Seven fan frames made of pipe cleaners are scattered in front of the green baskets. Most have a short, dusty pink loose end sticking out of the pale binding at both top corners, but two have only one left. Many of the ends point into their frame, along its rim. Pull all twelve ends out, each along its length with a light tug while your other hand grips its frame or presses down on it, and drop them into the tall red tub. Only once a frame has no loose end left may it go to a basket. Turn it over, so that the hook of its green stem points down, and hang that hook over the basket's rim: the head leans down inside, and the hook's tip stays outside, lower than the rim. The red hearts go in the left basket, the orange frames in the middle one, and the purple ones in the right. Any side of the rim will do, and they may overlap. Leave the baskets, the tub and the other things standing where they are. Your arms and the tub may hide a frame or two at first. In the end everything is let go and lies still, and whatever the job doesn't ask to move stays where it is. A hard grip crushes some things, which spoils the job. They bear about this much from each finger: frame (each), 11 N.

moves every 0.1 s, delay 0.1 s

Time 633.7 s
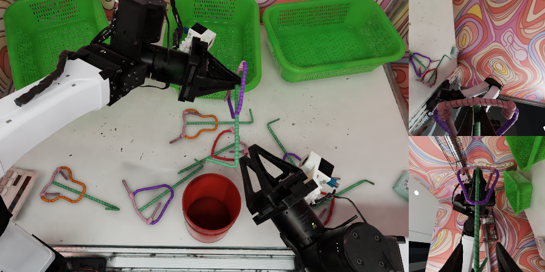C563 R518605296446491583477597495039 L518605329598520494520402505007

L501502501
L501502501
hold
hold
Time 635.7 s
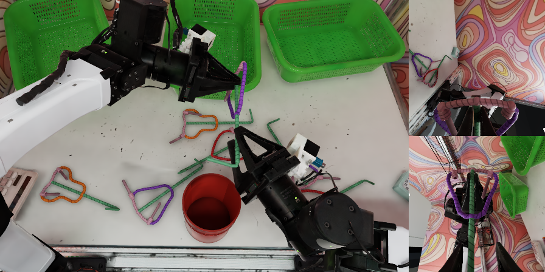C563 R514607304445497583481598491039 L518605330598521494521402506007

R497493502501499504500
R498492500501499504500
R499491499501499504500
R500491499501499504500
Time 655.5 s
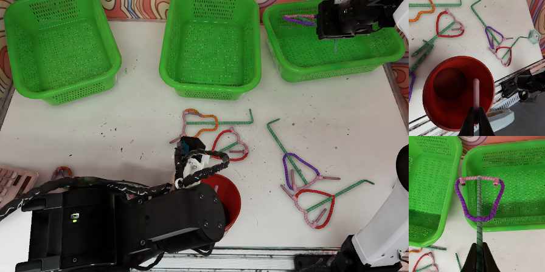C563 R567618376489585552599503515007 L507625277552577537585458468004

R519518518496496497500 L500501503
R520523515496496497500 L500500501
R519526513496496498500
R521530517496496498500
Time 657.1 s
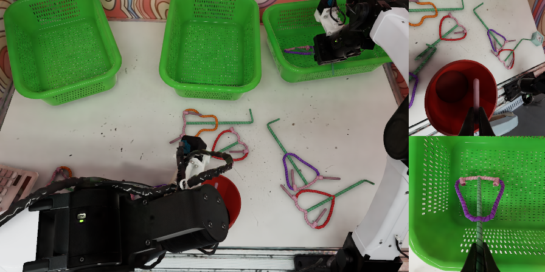C563 R579649384491591540597499524007 L507625278551576540586460468004

R504505506503501501500
R504504506
R504505505
R504506505
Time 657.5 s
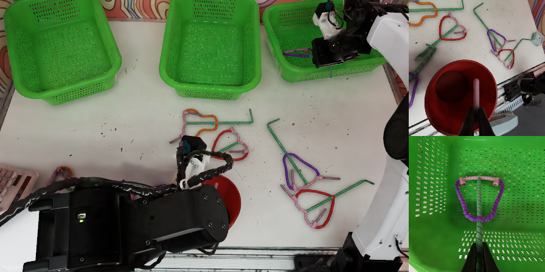C563 R579652384491591541597499524007 L507625278551576540586460468004

R504505504
R504502504
R504499505
R504499504
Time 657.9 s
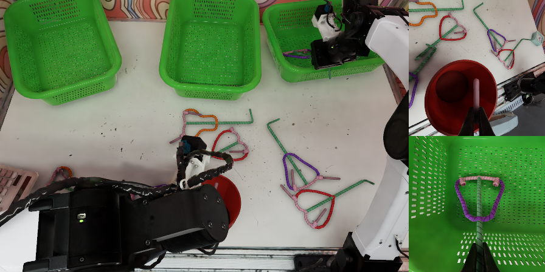C563 R579653384491590542597499524007 L507625278551576540586460468004

R503500503
R502500502
hold
hold
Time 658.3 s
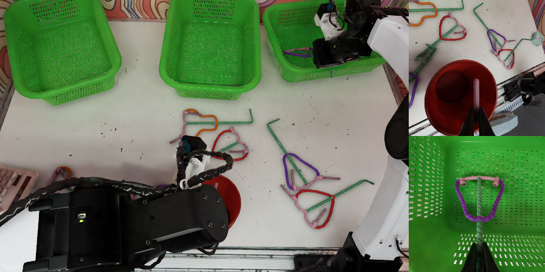C563 R580653385491590543597499523007 L507625278551576540586460468004

hold
hold
hold
R500501500500500500527 L500500500500500500518
R500501500500500500527 L500500500500500500518
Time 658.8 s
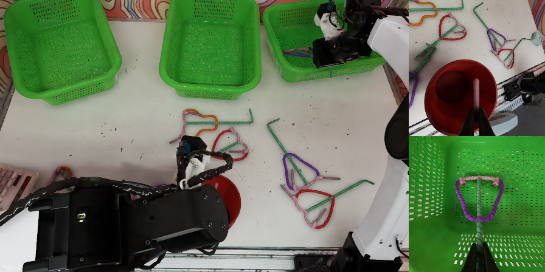C563 R580653385491590543597499523013 L507625278551577540586460467008

R500501500500500500515 L500500500500500500511
hold
hold
hold
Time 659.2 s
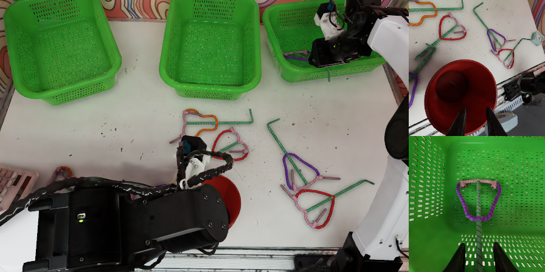C563 R580653385491590543597499523033 L507625278551577540586460467022

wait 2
R500496500
R500491500
R500482498
R501472496
R501469494 L500499500
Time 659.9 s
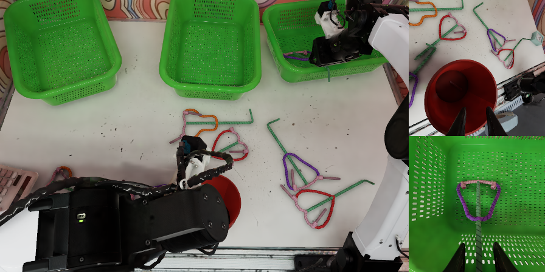C563 R580651386491590543597499523033 L507625278551577540586460467022

R500469492 L500498500
R496462489502501500500 L497495505501500501500
R491452488504501500500 L494494509502500502500
R489448488506501500500 L493494511502500502500
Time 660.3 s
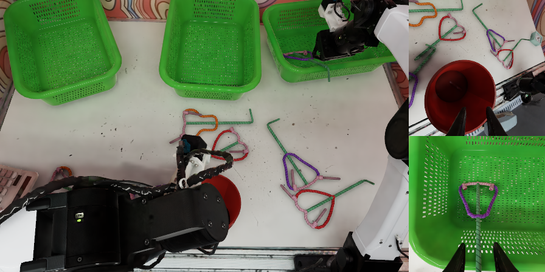C563 R580646385491590542597499523033 L507624278551576540585460467022

R483439489511502500500 L488495518504499504500
R476437489514503500500 L483496523505499505500
R472439489515504500500 L480495527506500506500
R479454491512504500500 L484495521505500505500
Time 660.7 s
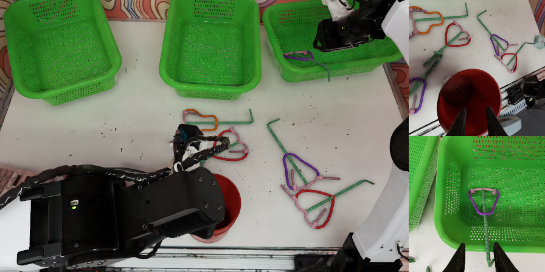C563 R574633383490587549597498523033 L505623283548577542587464467022

R481459492513505502500 L483496518505502506500
R482461490514506503500 L481498518505503506500
R477455487516506503500 L476500522505503508500
R480454491515505503500 L480500517505503507500
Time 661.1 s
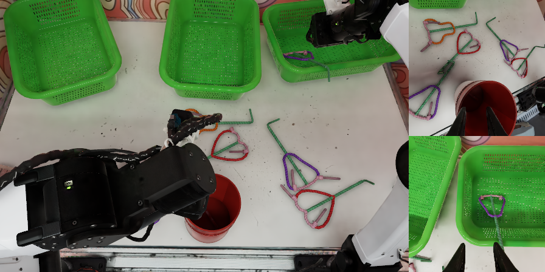C563 R567626380489582556598498521033 L500623290543578546589471466022

R481449491517505504500 L480506512503505509500
R484451488517506505500 L479511510502506510500
R481451483517506506500 L475515512501506512500
R484456486515505505500 L479514508500505510500
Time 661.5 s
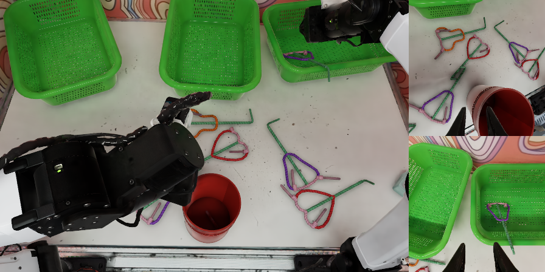C563 R559616376488574566598499519033 L495624295539579547590478462022

R485452485516505506500 L479518505499507511500
R487453483516505507500 L477521503498508512500
R485452477517505509500 L473525504497509514500
R488456482515504508500 L478521502497508511500
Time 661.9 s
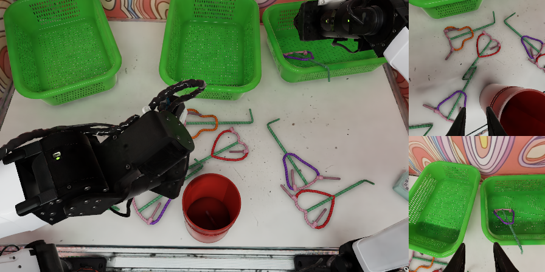C563 R553607372485566573598502518033 L490628298533583545590487458022

R490454480516505509500 L479521499496509511500
R490453479516505510500 L479523497495510511500
R487454472516504511500 L475527497494511513500
R491457478514504509500 L479523497495509511500
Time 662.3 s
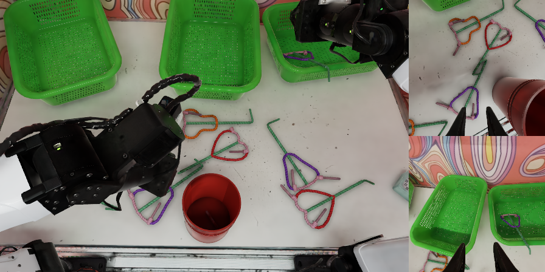C563 R547599365481557580598507518033 L484632299528587540587494451022

R493455477515504511500 L480522494494510510500
R495456475515504512500 L482523492493511510500
R492457469516503513500 L479527491491511511500
R495460474514503511500 L482524492492509509500
